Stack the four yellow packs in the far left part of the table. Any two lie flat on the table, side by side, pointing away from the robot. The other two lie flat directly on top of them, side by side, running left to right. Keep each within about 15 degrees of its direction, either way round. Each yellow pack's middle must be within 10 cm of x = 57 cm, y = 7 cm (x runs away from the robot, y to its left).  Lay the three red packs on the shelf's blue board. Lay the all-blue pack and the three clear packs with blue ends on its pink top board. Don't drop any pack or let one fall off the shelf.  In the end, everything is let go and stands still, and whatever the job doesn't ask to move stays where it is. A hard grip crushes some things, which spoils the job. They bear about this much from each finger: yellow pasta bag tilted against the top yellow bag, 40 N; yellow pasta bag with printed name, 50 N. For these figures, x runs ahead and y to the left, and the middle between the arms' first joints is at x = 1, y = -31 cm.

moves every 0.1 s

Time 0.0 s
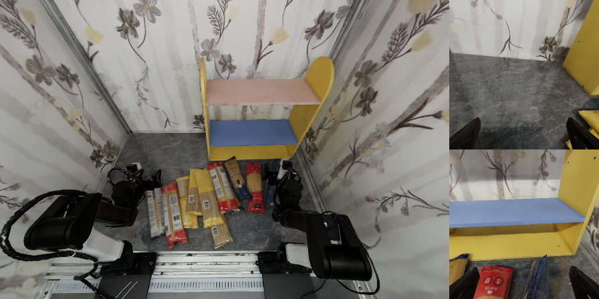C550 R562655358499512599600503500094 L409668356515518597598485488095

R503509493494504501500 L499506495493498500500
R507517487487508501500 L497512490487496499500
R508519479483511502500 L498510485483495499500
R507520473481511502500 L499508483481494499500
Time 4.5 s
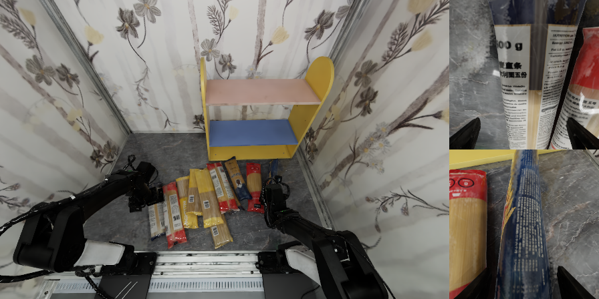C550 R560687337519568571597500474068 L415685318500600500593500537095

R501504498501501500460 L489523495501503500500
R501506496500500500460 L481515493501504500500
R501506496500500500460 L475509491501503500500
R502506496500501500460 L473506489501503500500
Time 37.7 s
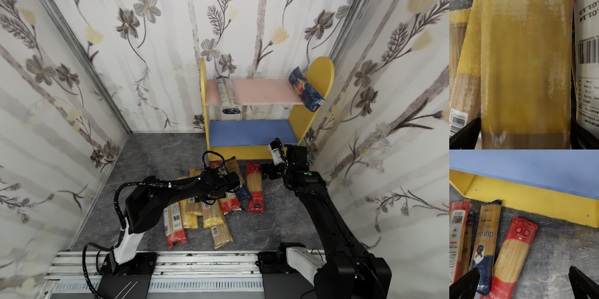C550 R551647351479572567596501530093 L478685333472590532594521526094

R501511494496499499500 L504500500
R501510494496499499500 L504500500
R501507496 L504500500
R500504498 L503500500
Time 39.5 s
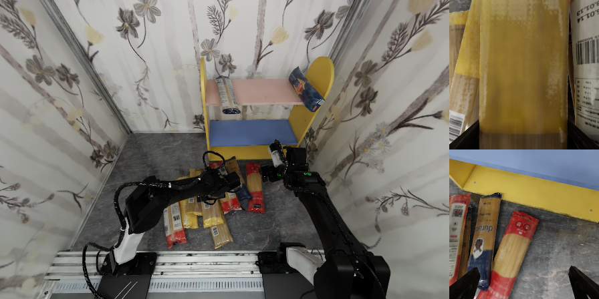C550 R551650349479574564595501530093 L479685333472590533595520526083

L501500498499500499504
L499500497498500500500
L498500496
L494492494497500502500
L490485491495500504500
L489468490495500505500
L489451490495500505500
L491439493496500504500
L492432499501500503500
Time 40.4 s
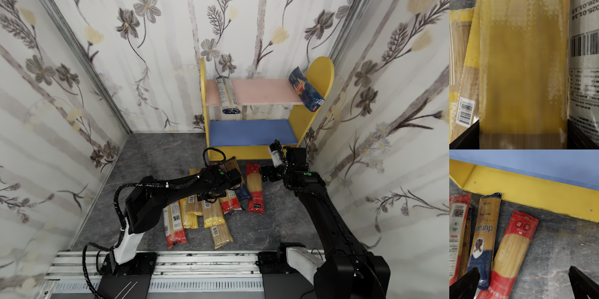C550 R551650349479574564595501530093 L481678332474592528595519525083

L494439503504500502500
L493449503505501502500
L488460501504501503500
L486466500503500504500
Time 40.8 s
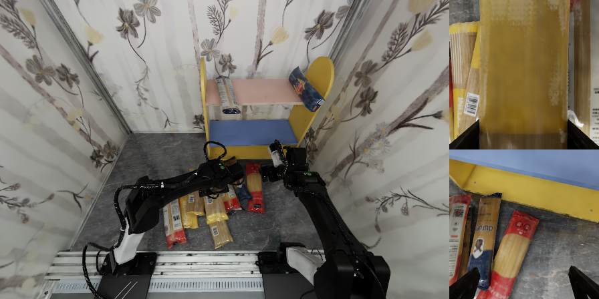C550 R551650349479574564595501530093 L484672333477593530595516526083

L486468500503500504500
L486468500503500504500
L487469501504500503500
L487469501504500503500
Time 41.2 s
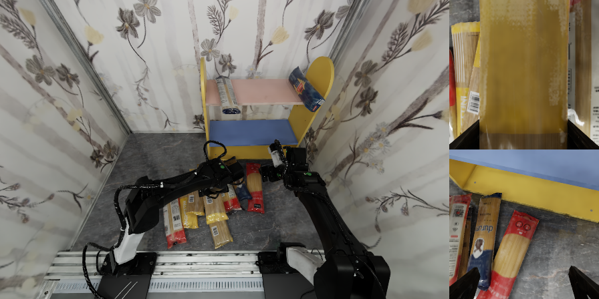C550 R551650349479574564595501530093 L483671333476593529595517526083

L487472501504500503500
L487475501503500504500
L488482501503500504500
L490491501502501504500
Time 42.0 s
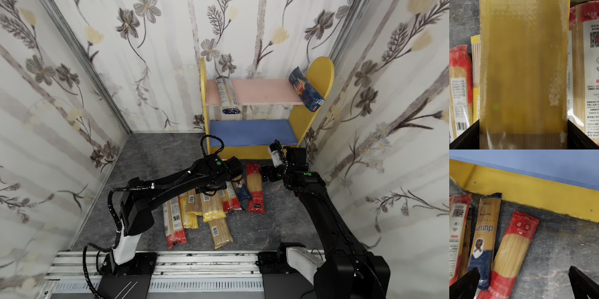C550 R551650349479574564595501530093 L481662333475591533595517526083

L499506499
L500505499
L501503500
L502502501
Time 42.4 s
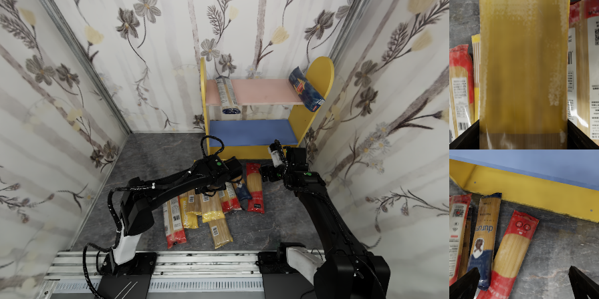C550 R551650349479574564595501530093 L480663333474591532595518525083

L502502501
R498503500501505499500 L499502508501503497500
R496506499502509498500 L496501515502506495500
R479513495503511496500 L476498526503509494500
R464514492506512495500 L459491535503510492500
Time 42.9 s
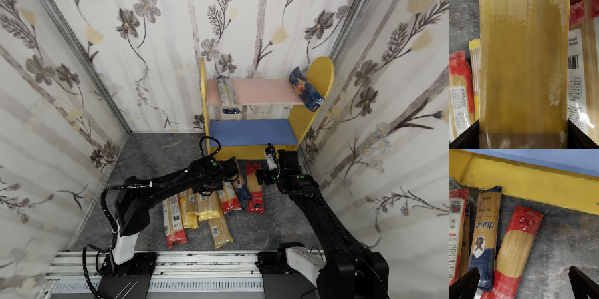C550 R545656347482576562596499528093 L475666336476591533596518520083

R449513489508510496500 L443486540503510491500
R445513490510510497500 L439485541503511490500
R443514491510509498500 L443489539503512490500
R440517492509508498500 L449494538502514490500
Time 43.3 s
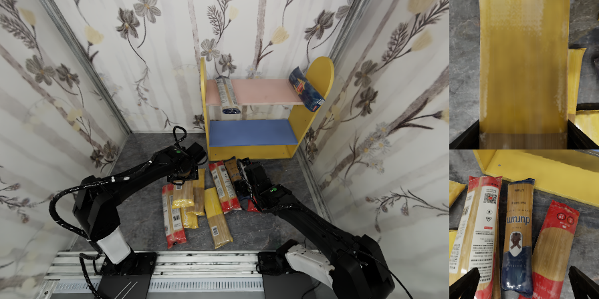C550 R522664339484576563594494532093 L448663346480592533597515517083

R446518492507506498500 L454497541503515489500
R451516493506505499500 L455499544503515488500
R467507497506504500500 L453500549505515488500
R476501501506503501500 L453500553506515487500
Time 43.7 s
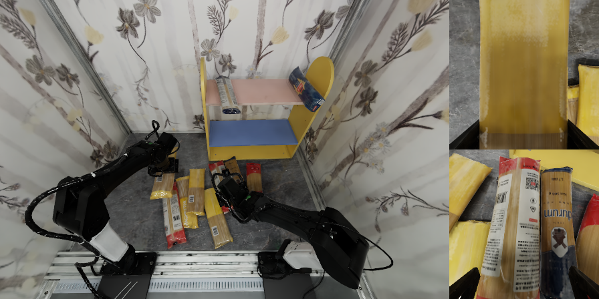C550 R506674333485577562593489536093 L425664356486594531599511512083

R487491506506503502500 L450504558507515487500
R492488508506503502500 L449509563507515487500
R496487508505503502500 L448515570506514487500
R497487508505503501500 L449515576507514487500
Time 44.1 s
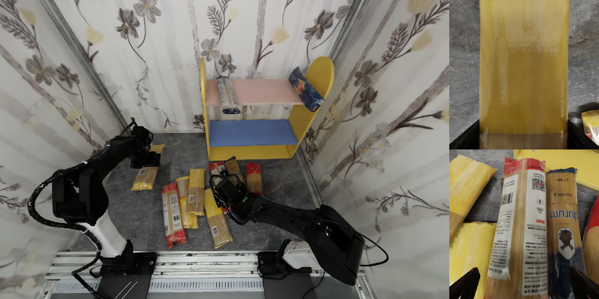C550 R505675333484576563593490536093 L401670368494596527600504508083

R497488508505503501500 L454511574509512488500
R497488508505503501500 L459508569510511488500
R497488507505503501500 L466507562510509489500
R498490506504503501500 L470509559510508490500
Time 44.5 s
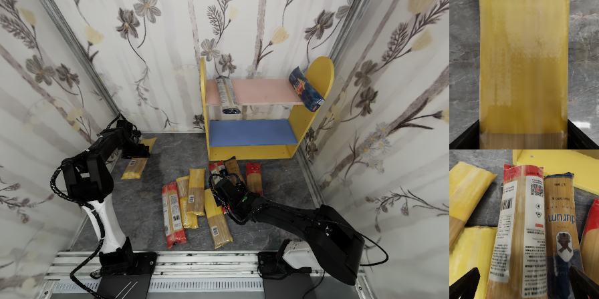C550 R504673334484574565593490534093 L383676385499596529600499504083

R499494504502502500500 L478518556510506492500
R501498502 L485526554511505493500
L495531545510504493500
R501501499 L501531541510504493500
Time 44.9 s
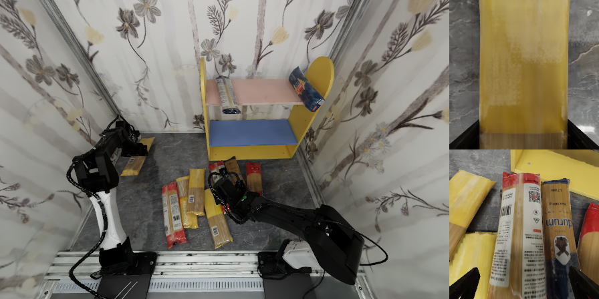C550 R503671335485573567594489533093 L375687394501596528600498503083

R501502499 L504521535511504493500
R501502499 L505510531512503494500
R501502499 L506504525511503494500
L507503521509503493500
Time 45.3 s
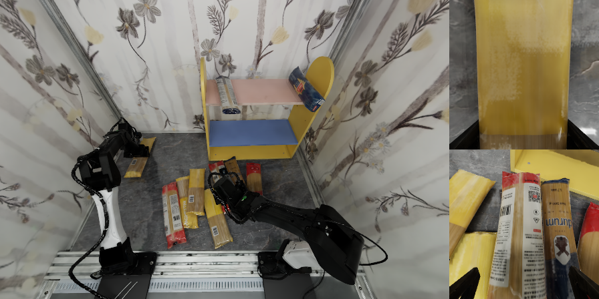C550 R504672335485573567594489533093 L375691396501596529600498503084

L507503520509503493514
L507503519508503493512
L507503519508503493508
L507504516507503493500
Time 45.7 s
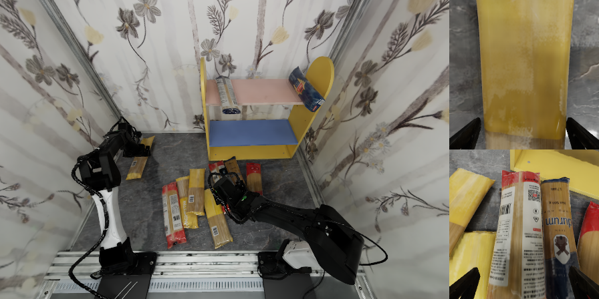C550 R504672335486574566594489533093 L375691398501595532600498502094

L507505515507502493500
L507506513505502494500
L506507508503502495500
L505509503500501496500
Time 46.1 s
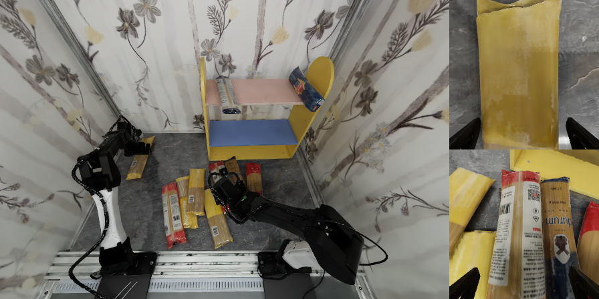C550 R504672335486574566594489533093 L376690402505593538600494500094

L504504498498501497500
L503495495497500498500
L504483493497500498500
L504473492496500499500
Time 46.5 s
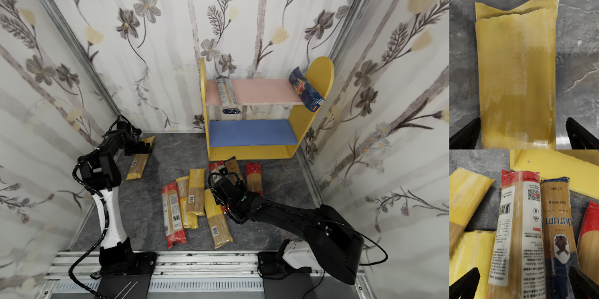C550 R504672335486574566594489533093 L376688403507592538600492500094

L503464488496500499500
L503458485497500500500
L503467483496500500500
L502470483497500500500
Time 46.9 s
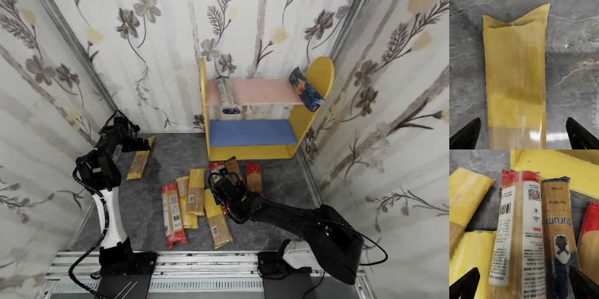C550 R504672335485574566594489533093 L376682402508593536600491500094

L501469488
L500472491
L500473493
L500472494
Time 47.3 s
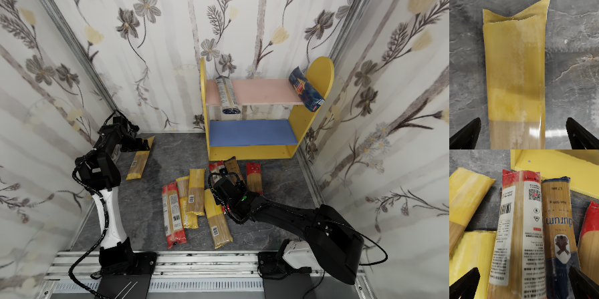C550 R504672335485574566594489533093 L376681400509593535600491500094

L501472495
L501473495
L500476496
L500483498
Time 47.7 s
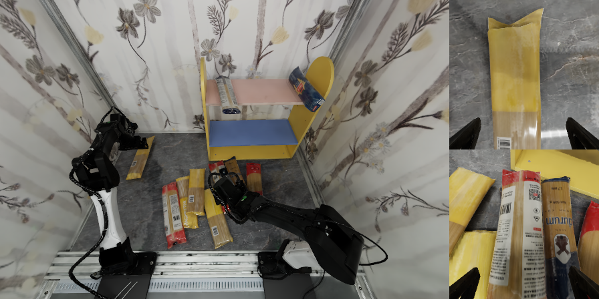C550 R504672335485574566594489533093 L376675400508593537600491500094

L499494499
L499504499
L500507498
L499507499
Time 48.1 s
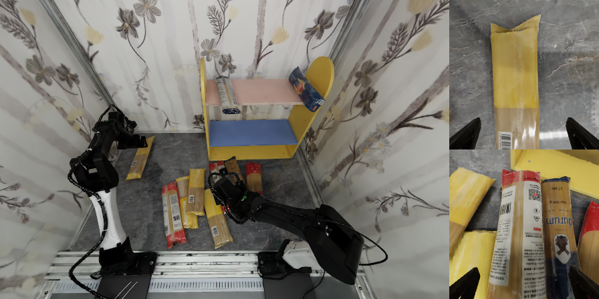C550 R504672335485574566594489533093 L376672399508592538600492500094

L499507499
L499507500
L500507500
L500506500
L500506500
L500506500
L500506500
L500506500
L500506500
L500506500
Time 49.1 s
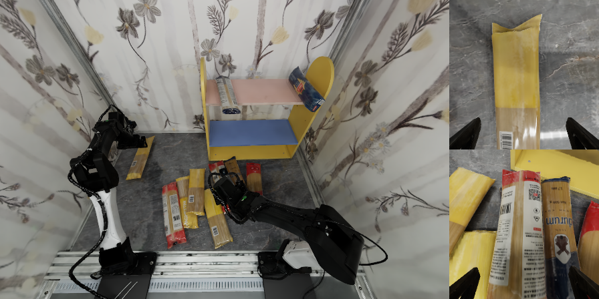C550 R504672335485574566594489533093 L376673399507592537600492500094

L501505500
L500504500
L500502500
hold
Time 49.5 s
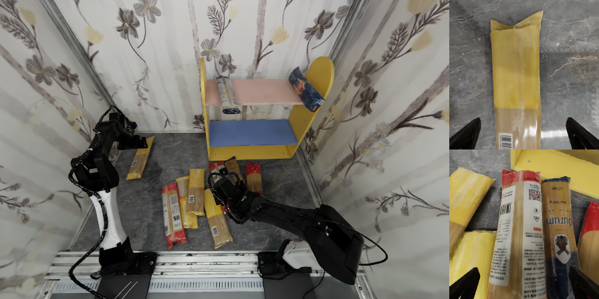C550 R504672335485574566594489533093 L376674399507593537600492500094

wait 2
R498505502501501501500 L504498496502498501500
R496511504502501502500 L508495493504497501500
R495521505502502502500 L516488482506495502500
R496530504502502502500 L521467480511494504500
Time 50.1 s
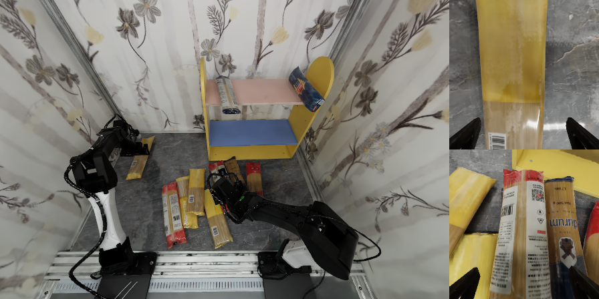C550 R502675336485573566594489533093 L378683391507595530600491503094

R499535501 L530450477516494505500
R501535499 L534446476519493506500
R501525499502501502500 L538452466519491505500
R500518500502501502500 L540460457517489505500
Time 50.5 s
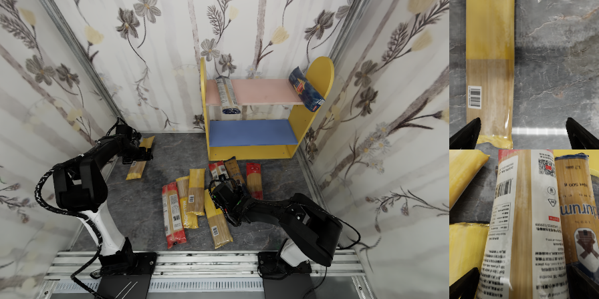C550 R503686336487575565594489532093 L391674376502592538600495506094

R500509500 L544463449517487505500
R501506499 L546462446518486506500
R502506496 L546462443519485506500
R503506496 L543462442519483505500
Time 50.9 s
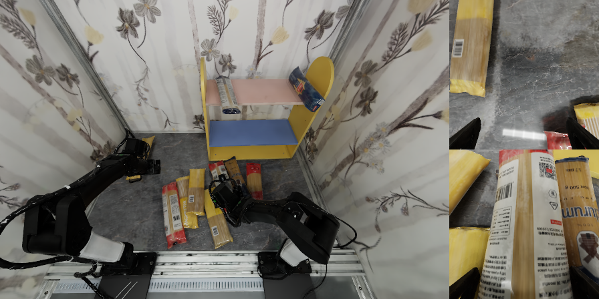C550 R502687337486573567594489532093 L409666355494587548599501512094

R503506496 L542465443519483504500
R503507495 L541469442518484503500
R503506496 L536477446513488502500
R503506496 L529483451509490501500
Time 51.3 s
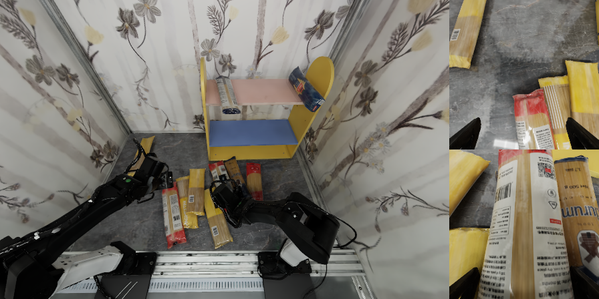C550 R502687337485572567595491531093 L429657337491578561599500514094

R503505496 L518490465505494501500
R503505496499500497500 L511495474502497502500
R503505496498499497500 L501497484501497502500
R503505497498499497500 L494497491501496502500
